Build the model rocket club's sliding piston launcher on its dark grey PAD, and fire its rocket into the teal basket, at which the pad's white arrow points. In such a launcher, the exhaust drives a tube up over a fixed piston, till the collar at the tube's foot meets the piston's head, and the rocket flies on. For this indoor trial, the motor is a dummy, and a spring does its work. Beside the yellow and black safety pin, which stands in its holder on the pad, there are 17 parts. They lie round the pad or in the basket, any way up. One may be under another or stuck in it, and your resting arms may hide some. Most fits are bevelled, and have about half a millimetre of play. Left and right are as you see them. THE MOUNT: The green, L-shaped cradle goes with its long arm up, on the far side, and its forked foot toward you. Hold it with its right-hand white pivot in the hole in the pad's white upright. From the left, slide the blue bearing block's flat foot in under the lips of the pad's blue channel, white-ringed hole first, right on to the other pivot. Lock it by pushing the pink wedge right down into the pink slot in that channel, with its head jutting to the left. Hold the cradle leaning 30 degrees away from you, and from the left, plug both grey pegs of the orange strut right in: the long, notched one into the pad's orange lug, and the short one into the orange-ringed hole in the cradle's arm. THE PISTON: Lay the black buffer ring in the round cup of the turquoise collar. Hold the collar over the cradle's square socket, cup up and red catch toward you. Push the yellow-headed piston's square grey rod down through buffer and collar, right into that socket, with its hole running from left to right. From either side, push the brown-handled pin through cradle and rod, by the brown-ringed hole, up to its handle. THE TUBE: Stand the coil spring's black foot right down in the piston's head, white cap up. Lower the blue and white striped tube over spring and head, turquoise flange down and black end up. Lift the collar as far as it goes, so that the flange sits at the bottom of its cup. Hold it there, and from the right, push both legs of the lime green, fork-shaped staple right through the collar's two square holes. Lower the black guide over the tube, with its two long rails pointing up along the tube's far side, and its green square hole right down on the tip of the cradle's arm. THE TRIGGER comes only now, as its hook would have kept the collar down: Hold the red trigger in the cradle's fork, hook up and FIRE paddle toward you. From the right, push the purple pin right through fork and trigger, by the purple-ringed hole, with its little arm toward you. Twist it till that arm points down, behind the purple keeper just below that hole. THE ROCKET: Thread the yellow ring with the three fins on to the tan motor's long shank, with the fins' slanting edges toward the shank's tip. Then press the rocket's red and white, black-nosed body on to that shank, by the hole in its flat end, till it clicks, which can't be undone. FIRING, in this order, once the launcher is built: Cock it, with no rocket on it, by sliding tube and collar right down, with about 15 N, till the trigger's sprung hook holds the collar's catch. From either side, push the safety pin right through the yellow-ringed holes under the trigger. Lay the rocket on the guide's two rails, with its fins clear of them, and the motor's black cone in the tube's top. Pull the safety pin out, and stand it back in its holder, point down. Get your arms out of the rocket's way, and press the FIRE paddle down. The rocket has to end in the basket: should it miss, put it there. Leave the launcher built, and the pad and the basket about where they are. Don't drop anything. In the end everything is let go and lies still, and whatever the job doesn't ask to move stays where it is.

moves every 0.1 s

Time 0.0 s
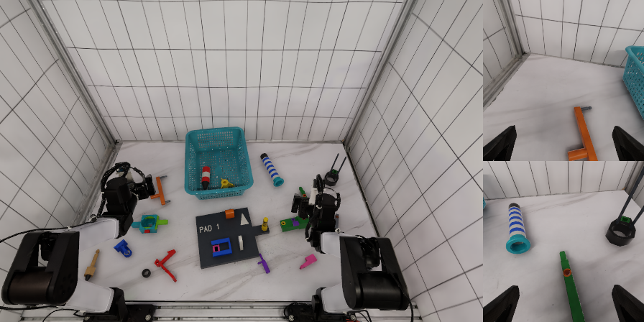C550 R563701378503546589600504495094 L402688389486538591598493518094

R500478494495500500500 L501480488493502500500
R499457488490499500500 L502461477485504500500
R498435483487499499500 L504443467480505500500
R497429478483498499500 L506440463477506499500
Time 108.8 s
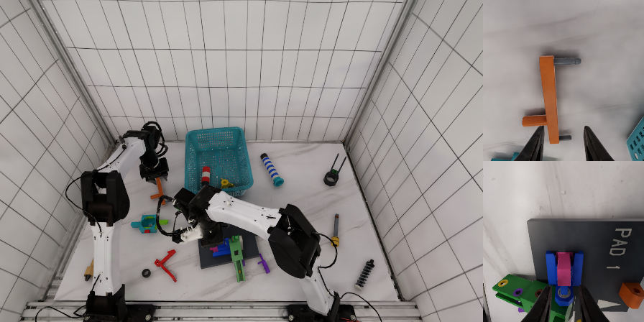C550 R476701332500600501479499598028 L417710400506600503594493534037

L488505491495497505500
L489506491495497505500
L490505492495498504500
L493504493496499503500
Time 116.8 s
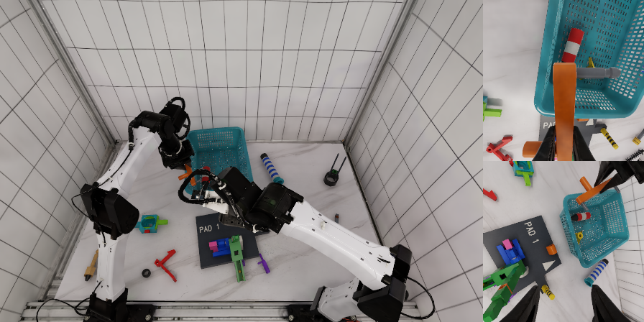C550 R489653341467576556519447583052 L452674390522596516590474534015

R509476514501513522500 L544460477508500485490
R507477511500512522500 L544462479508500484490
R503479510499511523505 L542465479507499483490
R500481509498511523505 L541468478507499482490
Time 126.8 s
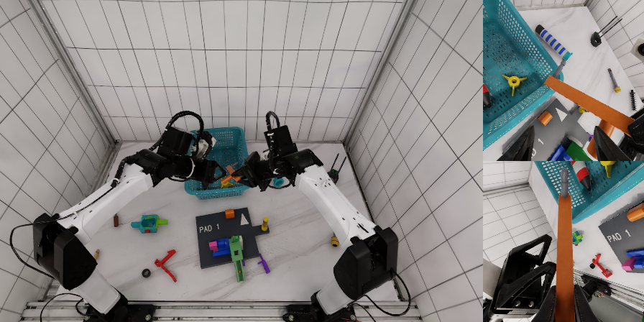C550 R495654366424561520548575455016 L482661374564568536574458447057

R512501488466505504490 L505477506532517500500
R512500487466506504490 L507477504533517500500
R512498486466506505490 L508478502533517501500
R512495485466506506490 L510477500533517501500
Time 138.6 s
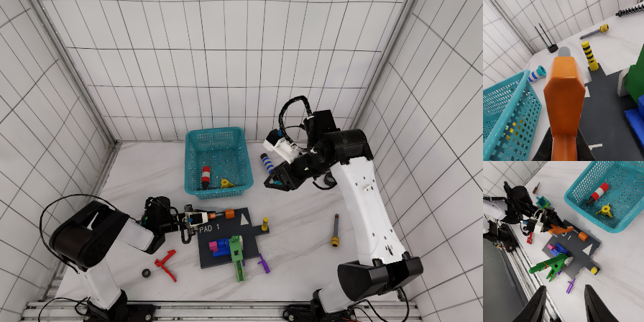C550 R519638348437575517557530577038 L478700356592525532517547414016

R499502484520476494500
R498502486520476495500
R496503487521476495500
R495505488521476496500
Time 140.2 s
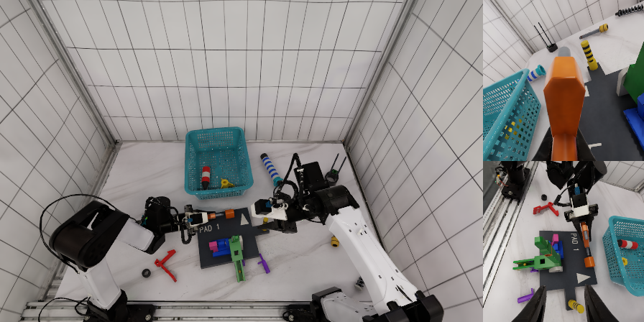C550 R511664331423563508490475596038 L478700356591525532517547413016

R480511493507489513500
R483507493506490512500
R485508490505491511500
R487507490504492510500
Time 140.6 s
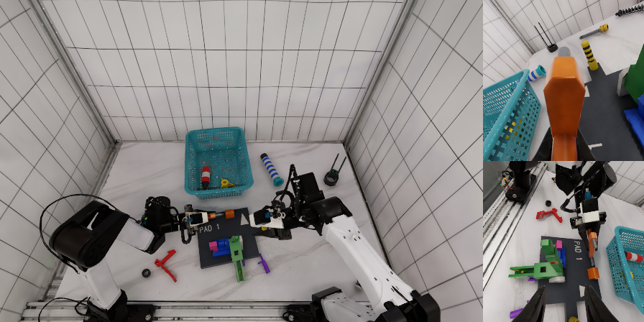C550 R508669330418557506486471595038 L478700356591525532517547413016

R488505491503493509500
R489502492503493508500
R490501493502493507500
R491502492501494506500
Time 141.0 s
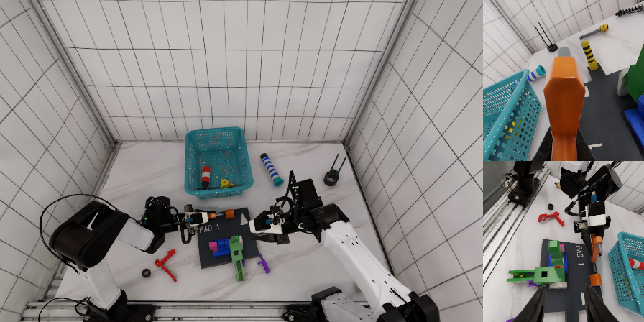C550 R506672328415553504484468593038 L478700356591525532517547413016

R492503492501494506500
R492504491501494506500
R492501493501495505500
R493499494500495504500
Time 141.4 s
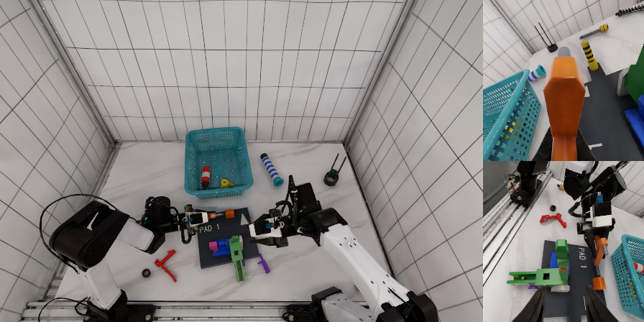C550 R506674326414551502483466593038 L478700357591525532517547413016

R494496495500496504500
R495496495500496503500
R495497495500497503500
R495497495499497503500
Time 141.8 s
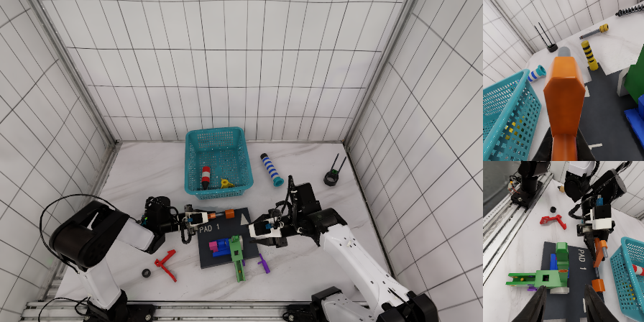C550 R505674326413550502482465592038 L478700357591525532517547413016

R496498496499497503500
R497499497
R499500498
hold
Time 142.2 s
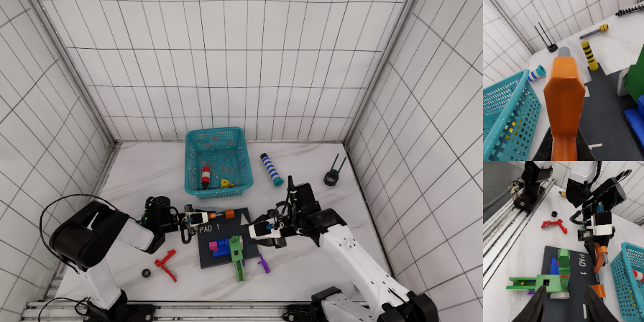C550 R504673325412547500481465592038 L478700357591525532517547413016

hold
R500502501
R500502501
R500502501
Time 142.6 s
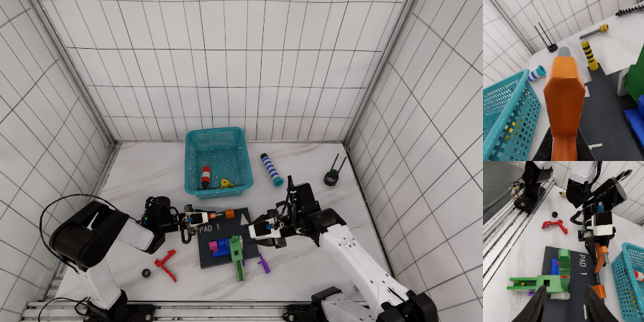C550 R504673325412547499481465592038 L478700357591525532517547413016

hold
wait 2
R492505500
R486507499
R482509500
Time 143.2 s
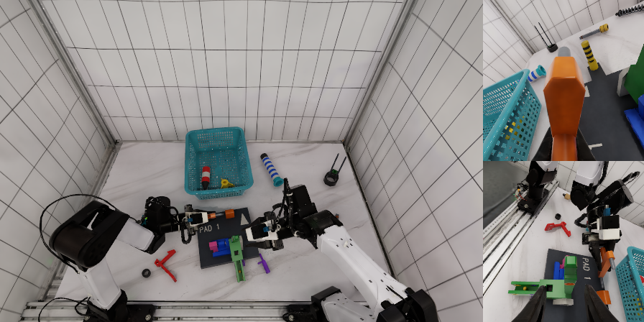C550 R501675323412547496478466591038 L478700357591525532517547413016

R488506506
R490505510502504499500
R491504510502504499500
R491505508501504499500
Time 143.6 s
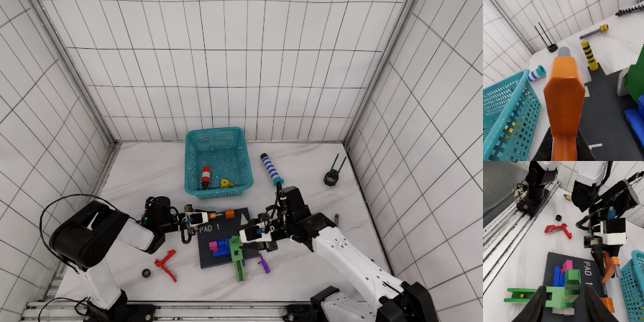C550 R498677323412547495477466591038 L478700357591525532517547413016

R491505507501504499500
R494503508501504499500
R493503508501504499500
R493503508501504499500
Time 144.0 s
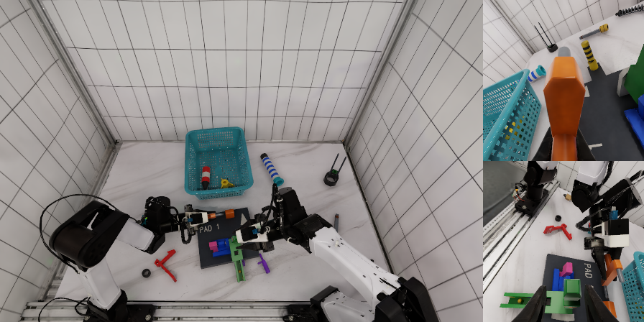C550 R496678323412547496478466591038 L478700357591525532517547413016

R494504507502504499500
R497503507502504499500
R499501507502504499500
R500500507501504499500
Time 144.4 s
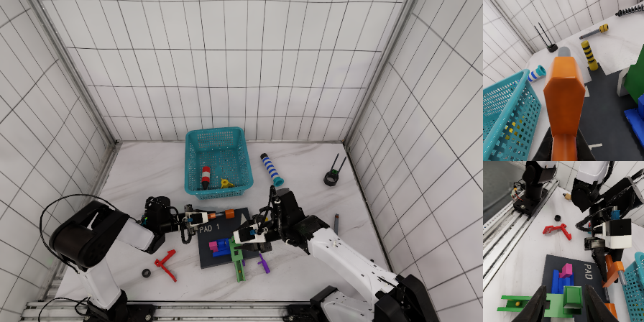C550 R494679323412547496478466591038 L478700356591525532517547413016

R500500506501503499500
R500500506501503499500
R500500505
R500500504
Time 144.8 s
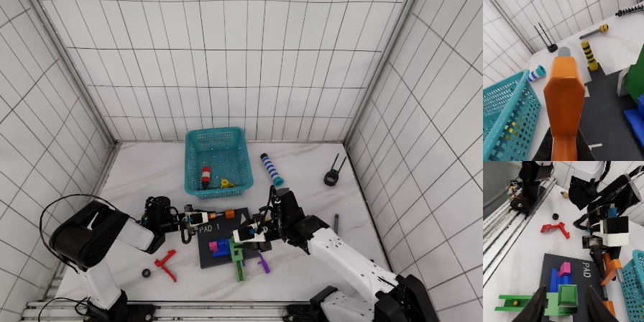C550 R494679324412547498479466592038 L478700356591525532517547413016

R500499502
hold
hold
hold
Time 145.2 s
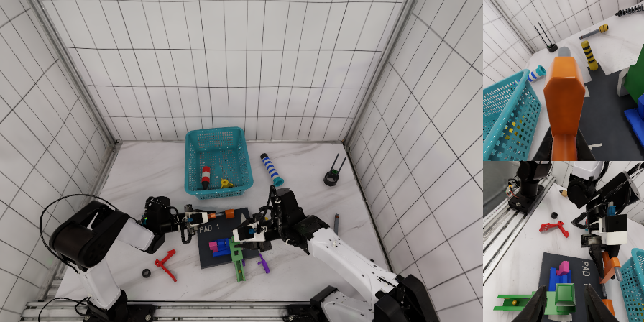C550 R494679325412548499480466592038 L478700356591525532517547413016

R499499500500500500468
R499499500500500500468
R499499500500500500484
R500499499500499500493
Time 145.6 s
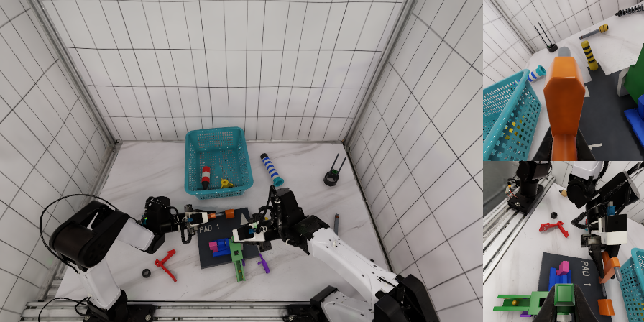C550 R494679325412548499480466592015 L478700356591525532517547413016

R500499499500499500493
R500499500500499500492
hold
hold
hold
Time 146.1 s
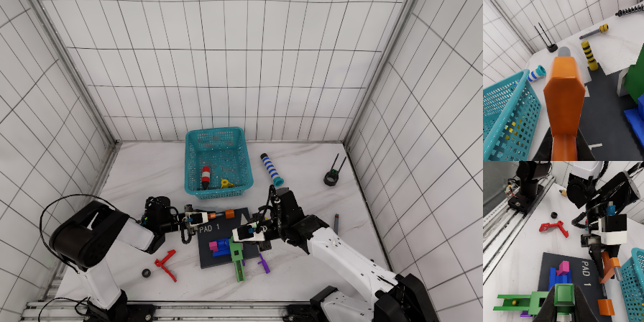C550 R494679325412548499480466592015 L478700356591525532517547413016

hold
hold
R499497506494500499490
R497495512488500498490
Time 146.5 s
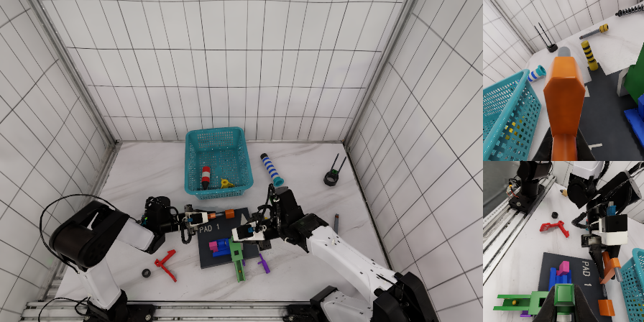C550 R494679326413549497479468593015 L478700356591525532517547413016

R496495517483500497490
R496495517482499498490
R496497517482499498490
R497497517482499498490
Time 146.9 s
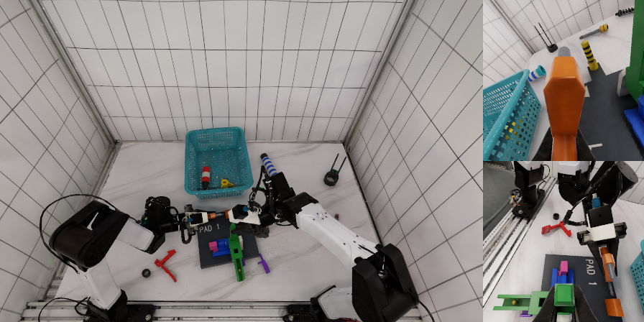C550 R492677332415552488479489597015 L478700356591525532517547413016

R497498517482499498490
R497499517482499498490
R497501517482499498490
R497501517481499498490
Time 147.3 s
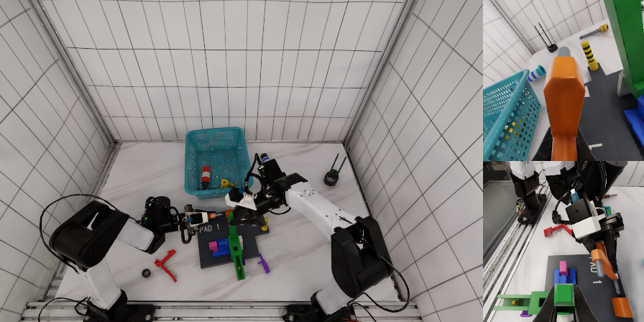C550 R491677338417552479480508598015 L478700356591525532517547413016

R497503517481499498490
R497503517481499498490
R498502510488499499490
R499502508489499500490
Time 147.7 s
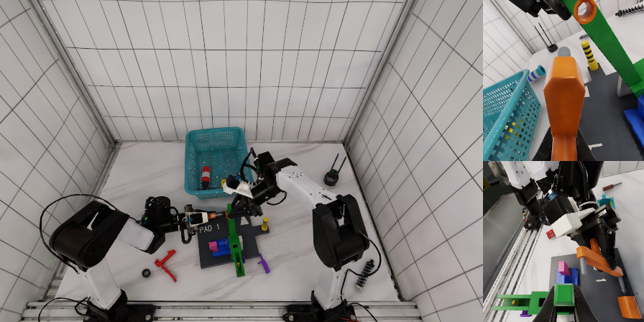C550 R490678345419550468481529594015 L478700356591525532517547413016

R499502507490499500490
R498503510489499500490
R499502507491499500490
R500502505493499501490
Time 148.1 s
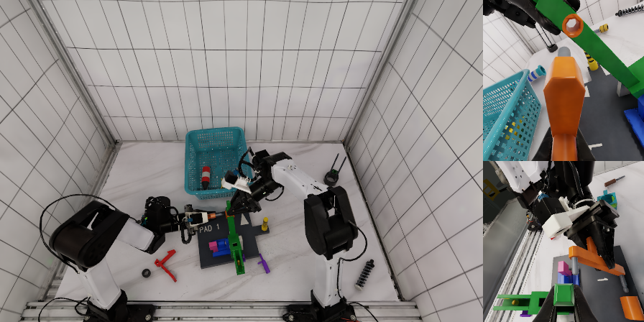C550 R489679348421548463481538590015 L478700356591525532517547413016

R500502505493500501490
R499503507492500500490
R499503507491500500490
R499503507492500500490
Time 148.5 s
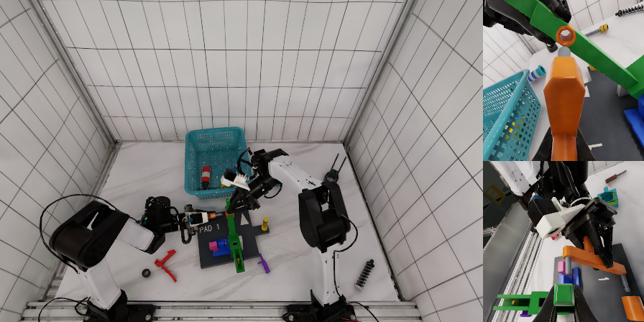C550 R488681350422547459481546587015 L478700356591525532517547413016

R500501504495500501490
R501500502497500502490
hold
hold
